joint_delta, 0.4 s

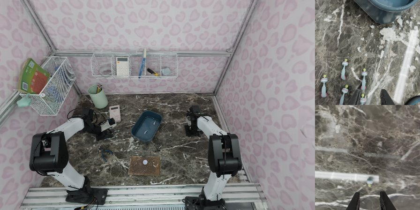R joints 8 106 74 -48 1 -3, 374 -253 50, 18 1 -98, 19 -98 2, 28. L joints 9 97 60 -44 35 69, 326 258 66, 21 -54 -81, -90 -44 6, 29. Camera -91 -70 877, 64 5 -76, 7 -100 0

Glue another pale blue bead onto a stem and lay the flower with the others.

R493507494500491508501 L294534632546347079501
